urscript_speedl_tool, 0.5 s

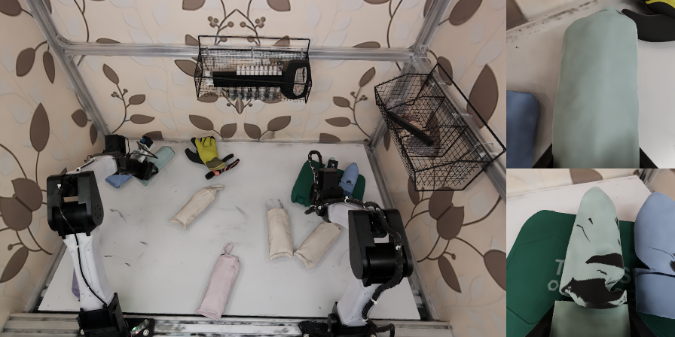R 261 817 588, 23 63 74, 96 0 -29, 51. L -391 840 697, 30 78 55, 89 -1 -46, 50. Camera 885, 0 77 64, 100 0 0

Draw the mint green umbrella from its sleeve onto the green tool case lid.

speedl(in_tool([0.000, 0.000, 0.000, -0.01, 0.00, 0.00]), a=5) # right
rq_move(228) # right
speedl(in_tool([-0.001, 0.000, 0.001, 0.00, -0.01, 0.00]), a=5) # left
rq_move(142) # left
